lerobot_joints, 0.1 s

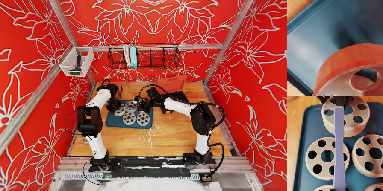R joints 40 109 81 -20 -30 -29, 331 73 137, 13 76 -64, 99 -17 0, 12. L joints -9 109 88 -70 0 -56, 350 255 92, 0 0 -100, 74 -67 0, 41. Camera -143 45 865, 64 -2 -77, -5 -100 -2
{"right_j1.pos": 39.6, "right_j2.pos": 108.9, "right_j3.pos": 80.7, "right_j4.pos": -20.0, "right_j5.pos": -30.4, "right_j6.pos": -29.4, "right_grip.pos": 13, "left_j1.pos": -8.6, "left_j2.pos": 108.9, "left_j3.pos": 88.4, "left_j4.pos": -70.2, "left_j5.pos": -0.4, "left_j6.pos": -56.3, "left_grip.pos": 45}

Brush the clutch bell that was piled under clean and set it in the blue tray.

{"right_j1.pos": 39.6, "right_j2.pos": 108.9, "right_j3.pos": 80.7, "right_j4.pos": -20.0, "right_j5.pos": -30.4, "right_j6.pos": -29.4, "right_grip.pos": 0, "left_j1.pos": -5.2, "left_j2.pos": 117.3, "left_j3.pos": 100.7, "left_j4.pos": -73.5, "left_j5.pos": -0.3, "left_j6.pos": -42.4, "left_grip.pos": 22}
